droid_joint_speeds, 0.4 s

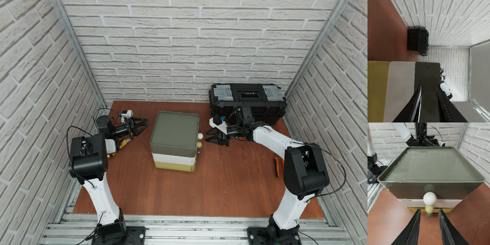R joints 15 105 74 -22 -59 -49, 375 -57 181, 8 91 -41, 100 -9 0, 31. L joints 14 116 57 57 78 -90, 447 243 185, 42 -91 -1, 3 1 100, 30. Camera -122 59 880, 64 0 -77, 1 -100 1

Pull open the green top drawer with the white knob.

[0.00, 0.00, 0.01, -0.03, 0.01, 0.00, 0.67, 0.00, 0.00, 0.00, 0.00, 0.00, 0.00, 0.67]
